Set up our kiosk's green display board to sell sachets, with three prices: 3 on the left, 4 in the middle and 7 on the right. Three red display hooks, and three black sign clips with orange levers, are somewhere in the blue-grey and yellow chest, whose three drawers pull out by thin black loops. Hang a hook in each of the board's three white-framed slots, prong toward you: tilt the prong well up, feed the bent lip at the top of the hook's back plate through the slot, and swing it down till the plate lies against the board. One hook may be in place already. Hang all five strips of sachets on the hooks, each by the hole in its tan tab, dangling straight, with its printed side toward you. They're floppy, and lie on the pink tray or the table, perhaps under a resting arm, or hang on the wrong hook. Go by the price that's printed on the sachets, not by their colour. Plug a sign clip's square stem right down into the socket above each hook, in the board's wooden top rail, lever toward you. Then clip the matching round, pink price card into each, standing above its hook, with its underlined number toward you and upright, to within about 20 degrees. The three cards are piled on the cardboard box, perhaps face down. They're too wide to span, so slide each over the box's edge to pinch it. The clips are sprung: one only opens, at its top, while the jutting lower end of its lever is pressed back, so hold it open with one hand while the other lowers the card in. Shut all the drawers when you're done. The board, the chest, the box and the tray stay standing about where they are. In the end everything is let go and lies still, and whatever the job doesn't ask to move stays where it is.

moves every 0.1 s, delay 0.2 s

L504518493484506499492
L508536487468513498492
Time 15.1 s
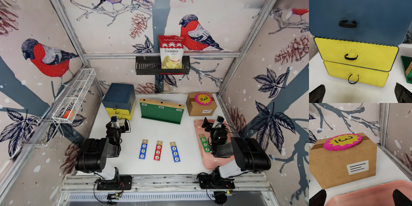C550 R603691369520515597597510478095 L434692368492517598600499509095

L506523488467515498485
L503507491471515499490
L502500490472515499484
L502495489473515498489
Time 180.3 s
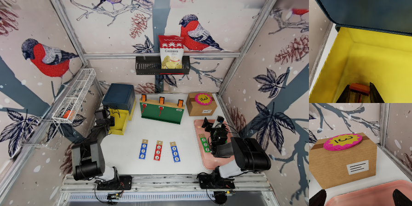C550 R603691368520515597597510478095 L413695373482567572598512514025

L508492470487500497490
L509478463486500497490
L509463462489500497490
L509453463490498499490
L509451460489496500490
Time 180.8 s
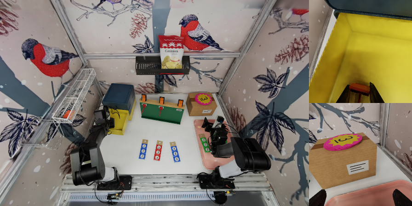C550 R603691368520515597597510478095 L415694366483573566599511513025

L525461450480496502490
L540475437470495503490
L557479439468498502490
L560476445470499502490
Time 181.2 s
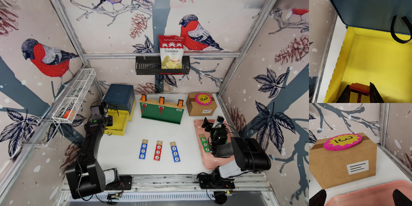C550 R603691368520515597597510478095 L419678359482578560598513512025

L561484453473499501490
L563497458473499500490
L565511455471500500490
L566515455471501500490
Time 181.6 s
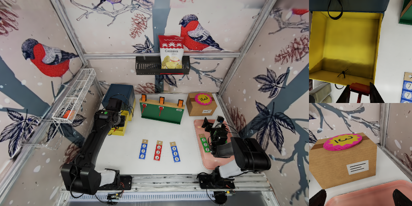C550 R603691368520515597597510478095 L443671349486590541599515499025

L566514453470502501490
L567512453470503500490
L568512453470504500490
L569512454470504500490
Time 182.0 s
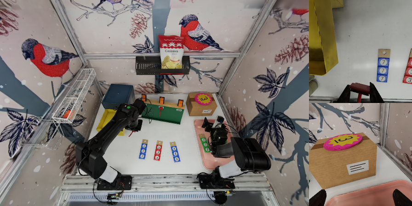C550 R603691368520515597597510478095 L472678339489599513598513483025

L568518457471505500490
L566524460472505500490
L559532459473505501490
L554536459473505502490
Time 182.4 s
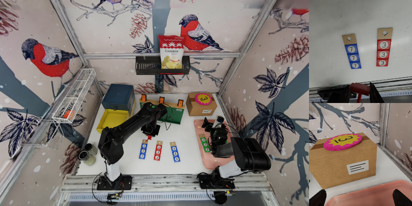C550 R603691368520515597597510478095 L494685332491599492596506471025

L551538463476505503490
L550538468479505503490
L535538478486503503490
L521538486491502502490
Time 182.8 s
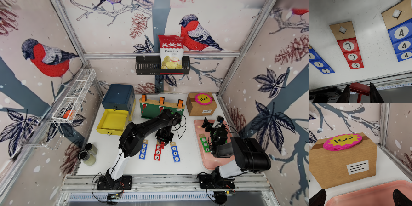C550 R603691368520515597597510478095 L514702324489595471592499462025

L505529490495500503490
L498523493497499504490
L490518488495499507490
L485514486494499508490
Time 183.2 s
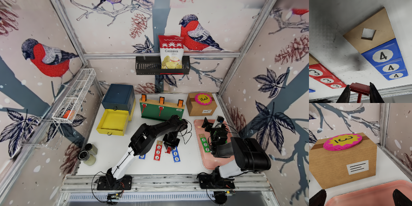C550 R603691368520515597597510478095 L523715322489593466591496458025

L486508486494499508490
L487504487495499508490
L487504488495500508490
L487504489495499508490
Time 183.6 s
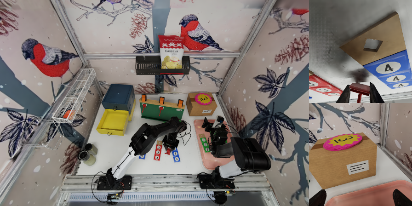C550 R603691368520515597597510478095 L523719321488593464591496459025

L487504489495499508490
L487504488495500508490
L487504489495500508490
L487504489495499508490
L493502496498499504490
L499501502500499500490
L499501501
hold
L499501500500500501516
L499501500500500501516
L499501499500500501512
L496499497
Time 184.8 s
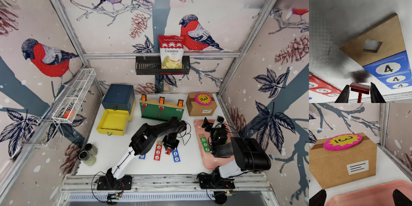C550 R603691368520515597597510478095 L523719321489593465591495459033

L495499497498500502500
L496498497
L496498497
L496498497
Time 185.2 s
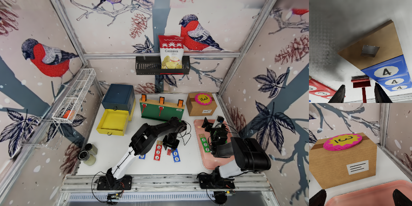C550 R603691368520515597597510478095 L524719322490593465591494459039

R497524484485506501495 L491482495497499505500
R494549468470512503500 L487466494495499508500
R486546461467513503493 L497455494500498503511
R485540458469513503495 L508452494506498498511
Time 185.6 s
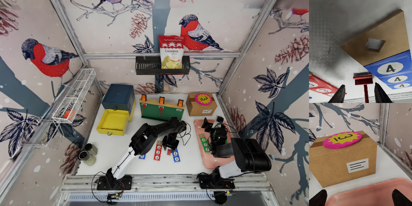C550 R601693367521519596597509477092 L522718321487592463591496459039

R485532459473513502492 L501459499516498493510
R484523462477512502494 L495458507526498488505
R482516464479512502492 L478457516533497485500
R482512463480512502494 L469460527537495484500
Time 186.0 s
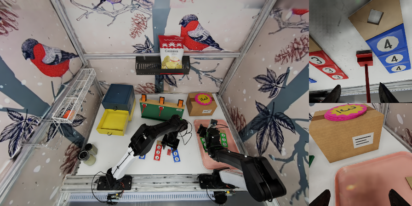C550 R591699358523541588595507471083 L520710319485593466592500460052

R479510462480512503491 L458466531539495485500
R478510460480512503494 L452469533540494487500
R476510457477512504490 L446468531540494488500
R474512455475512504493 L445465529540496488500
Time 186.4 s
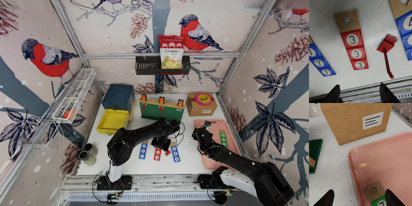C550 R577700348522558578594509467071 L501700319493600496593505462054

R468512450472512504487 L445464526540498488500
R462512447470511504491 L445465524539500488500
R453512444467510504486 L449466523538503488500
R448511443465509505490 L453466524537506488500
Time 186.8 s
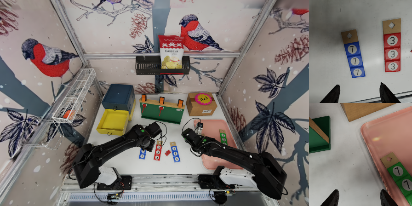C550 R562701340519574565592509463057 L482693321500597524595508469054

R445510444465507504485 L460467526537508487500
R445508445466505504490 L465469528538510487500
R451507452471503502488 L472471527535510487500
R457506458475502501493 L479471527534511488500
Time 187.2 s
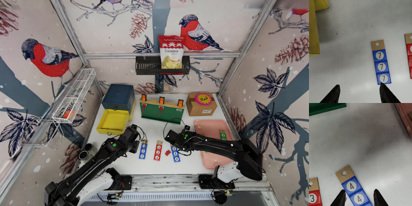C550 R536703326510592537591507459037 L459688324510583555596507473054

R469505471483500499492 L485467527533512489500
R477503482489499497500 L487466527533512491500
R492502489493499496500 L487460527536512494500
R502502492495500494500 L485454528539512496500
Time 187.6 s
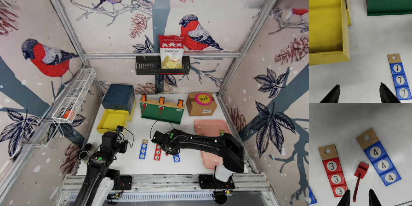C550 R520704318503598522591506459027 L447687328514570570598502478054

R510502492496500493500 L476450529542510500500
R511502493497500493500 L466447529543507504500
R511502493497500494500 L459459526538502507500
R510502493497500494500 L456471523532498510500
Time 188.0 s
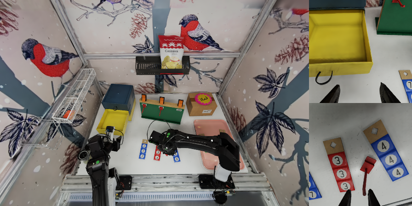C550 R517704317502598519591506459026 L436684333515551585599499484054

R509502494498500494500 L465488521522495511500
R507502496499500495500 L473497521516493512500
R505501498 L484486532516494511500
R503500500 L488475542517494509500
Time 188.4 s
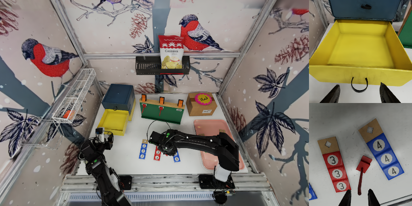C550 R519704316506598517591501459026 L421690338506538592600499494054

L493466551518496508500
L495463554518496507500
L496460557518497507500
L496455560519498507500
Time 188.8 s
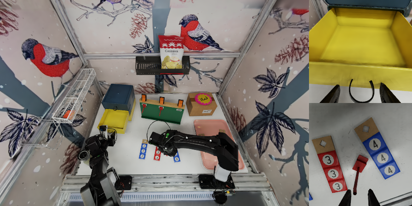C550 R520704315508598516591499459026 L423699348507543590600495495054

L496457561518499506500
L498461560516499505500
L499463557515499504500
L501465555514500504500
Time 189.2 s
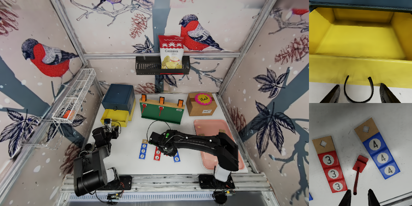C550 R520704315508598516591499459026 L425700360508544590600496493054

L501465550514500503500
L501466546513500503500
L502465540514501503500
L503465537514501503500
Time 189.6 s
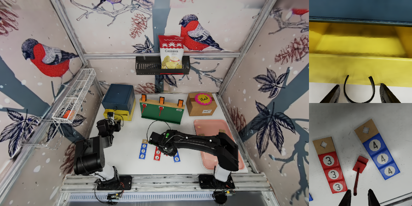C550 R520704316508598517591499459026 L426701373508544589600497492054

L502465529514501502500
L502469521512501502500
L501473514511501501500
L501474512510501501500
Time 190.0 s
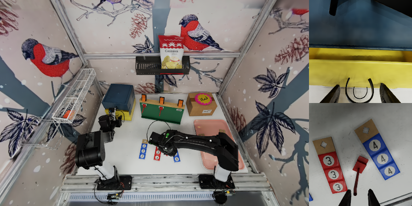C550 R520704316508598517591499459026 L427699381509542590600498491054

L501474512510500501500
L500474512510500502500
L500474512510500502500
L499476510510500502500
L499481508508500501500
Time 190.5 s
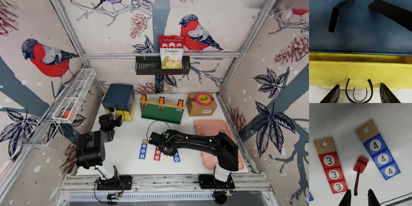C550 R519704316508598517591500459026 L427698382509541591600498491054

L500487504506500501500
L500492502503500501500
L500496501
hold
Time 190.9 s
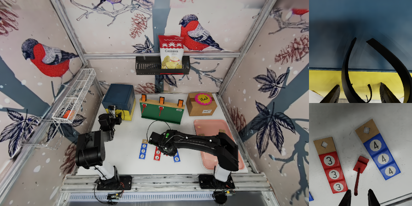C550 R519704316508598517591500459026 L427693384509534594600499491054

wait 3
R501502497499515500500
R502504495499529500500
R499506494498534500500
R499506494498533499500
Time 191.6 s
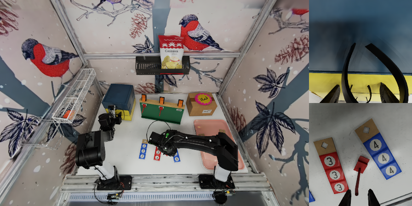C550 R519704316508598517589501454026 L427692384509534594600500491054

R496509497498525500500
R494512499498518502500
R503519498497510499500
R508524497496504498500
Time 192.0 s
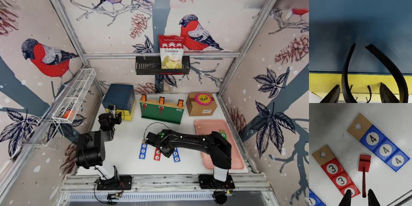C550 R516707316512598515572502431026 L427692384509533594600500491054

R510520497496501497500
R510514496496501497500
R506507497497501499500
R506505497497501499500
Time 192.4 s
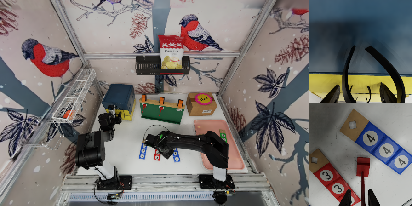C550 R517712316514598514569501428026 L427692384509533594600500491054

R507505497497501499500
R507504497497500499500
R506503497497500499500
R504501498
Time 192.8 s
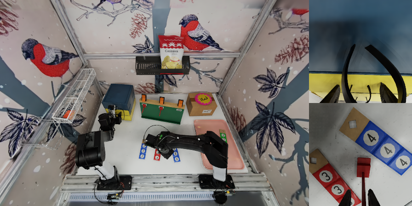C550 R517713316514598513569500427026 L427692384509534594600500491054

R502500498
R501499499
R500498500
R500498500
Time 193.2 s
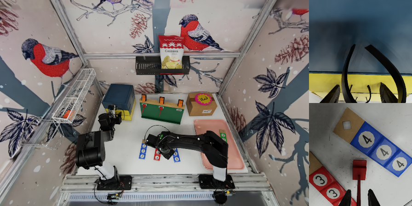C550 R518714315515598511569498427026 L427692384509534594600500491054

R500498500
R500498500
R500498500
R500498500
R500498500
R500498500
R500498501
R500498501
R500498500
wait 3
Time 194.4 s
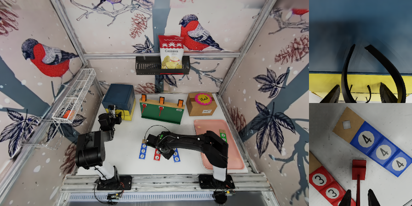C550 R518713315515598511569498428026 L427692384509534594600500491054

hold
R500500500500500499474
R500500500500501499474
R500500501500501500490
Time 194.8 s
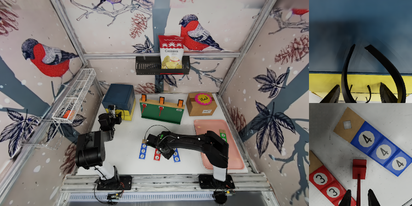C550 R518713315514598511569498428018 L427692384509534594600500491054

hold
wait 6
R509484499500498495497 L500501484500502500500
R519467498500495490496 L500502469500503500500
R521453515507486488496 L498501462500501500500
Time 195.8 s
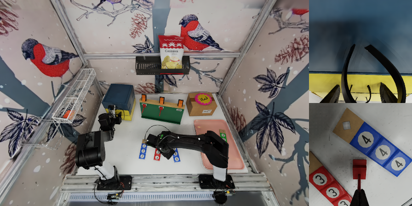C550 R518713315515598511569498428004 L427692384509534594600500491054

R522446533515478487496 L494497465501500500500
R522444556524468485496 L496497480
R523444573531463482496 L499502489
R525445578533462481496 L502505496
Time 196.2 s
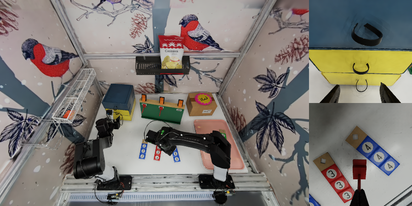C550 R520701320518596520576499435004 L426691374508533594600501492054

R522445578533464482496 L502507497
R520450568530469485496 L502507497
R519456559526474487496 L502506497
R520471541519484491496 L501506497
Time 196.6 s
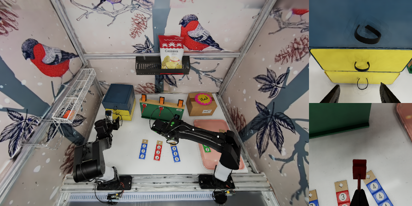C550 R528685342518584551593503463004 L425691372508532594600501491054

R521482527513492495496 L500505498
R513490515508496497496 L500503499
R504493509506497499496
R498494507506498499496
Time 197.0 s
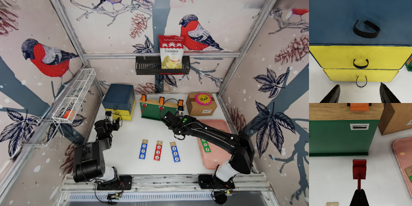C550 R537678353516575564597499476004 L426692372509533594600500490054

R497495506505499500496
R498496505505499500496
R498496505505499500496
R499496504504500500496
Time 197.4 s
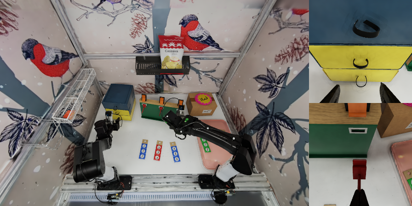C550 R537677354516574565598499478004 L426692372509533594600500490054

R499496503503500501496
R499496502
R499498501
hold
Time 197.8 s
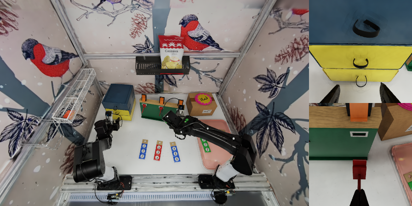C550 R537676355516572568598499478004 L426692372509533594600500490054

hold
R500502499
R500502499
R500502499
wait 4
R502506499490497499496
R503511498481493499496
R504507506479494500496
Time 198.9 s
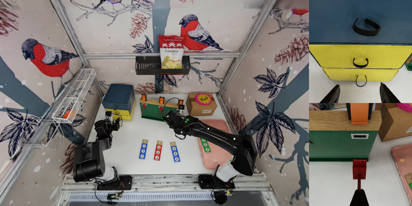C550 R537676355515572568598500479004 L426692372509534594600500490054

R504504515480496502496
R502503518485497502496
R500503519490498502496
R499503517494498501496
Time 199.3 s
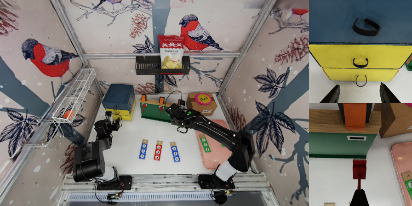C550 R540675359513580558598498480004 L426692372509534594600500490054

R498503518497499501496
R498504516
R498504516498500502496
R498503513
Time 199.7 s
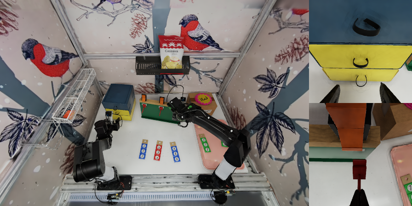C550 R541675364513583555598498480004 L426692372509534594600500490054

R495502510
R494502506
R493502506
R493502506
